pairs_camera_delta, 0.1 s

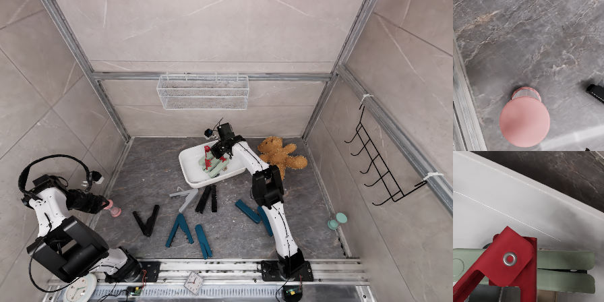R -69 0 1010, -49 15 86, 65 -59 48, 9. L -533 211 776, 11 29 95, 96 20 -17, 67. Camera 884, 1 -65 -76

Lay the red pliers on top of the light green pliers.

R: position x=+5 y=+16 z=+23 rotation rx=-2.5 ry=+0.3 rz=-0.4 grip=-9 | L: position x=+0 y=+0 z=+0 rotation rx=+0.0 ry=+0.0 rz=+0.0 grip=+1
